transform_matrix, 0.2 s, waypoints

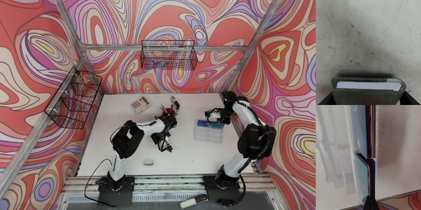R 341 -355 138, 11 -2 -99, 98 -19 11, 0. L 272 50 28, 13 9 -99, -53 85 1, 72. Camera -124 74 888, 63 -1 -77, -2 -100 1
right matrix: 0.189 0.976 0.110 0.341 0.982 -0.188 -0.019 -0.355 0.002 0.111 -0.994 0.138; gripper: 0.000
left matrix: -0.837 -0.532 0.129 0.272 -0.524 0.847 0.092 0.050 -0.158 0.009 -0.987 0.028; gripper: 0.072

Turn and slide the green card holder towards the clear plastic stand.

right matrix: 0.189 0.978 0.089 0.337 0.982 -0.188 -0.019 -0.355 -0.001 0.090 -0.996 0.138
left matrix: -0.674 -0.733 0.086 0.266 -0.727 0.680 0.094 0.035 -0.128 0.001 -0.992 0.028; gripper: 0.068
